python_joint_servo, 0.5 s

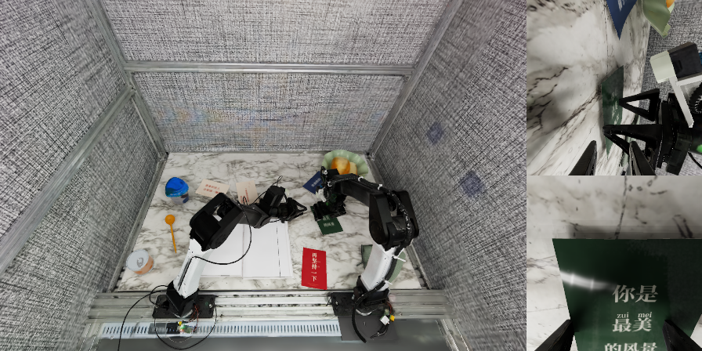R joints 9 109 72 -53 -6 -5, 331 -238 20, -2 9 -100, 22 -97 -9, 75. L joints -43 126 69 29 30 -74, 345 -137 52, 22 -89 -41, 8 -40 91, 29. Camera -141 52 868, 64 -2 -77, -2 -100 2
right.servo_j([0.158, 1.908, 1.260, -0.925, -0.100, -0.082])
right.gripper.move(0.075)
left.servo_j([-0.748, 2.208, 1.208, 0.513, 0.517, -1.299])
left.gripper.move(0.029)

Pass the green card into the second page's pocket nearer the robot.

right.servo_j([0.070, 1.950, 1.285, -0.987, -0.259, -0.190])
right.gripper.move(0.070)
left.servo_j([-0.781, 2.302, 1.288, 0.518, 0.476, -1.329])
left.gripper.move(0.028)
